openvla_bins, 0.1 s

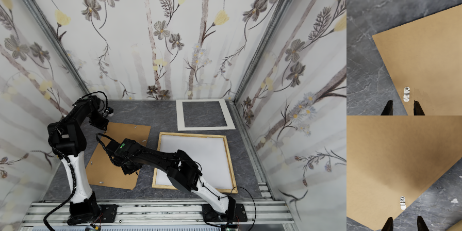R -202 284 738, -5 62 78, 84 -40 37, 23. L -458 86 916, -2 60 80, 91 35 -24, 21. Camera 803, 1 -64 -77

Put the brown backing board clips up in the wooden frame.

128 129 129 128 127 127 61 128 128 128 128 128 128 59
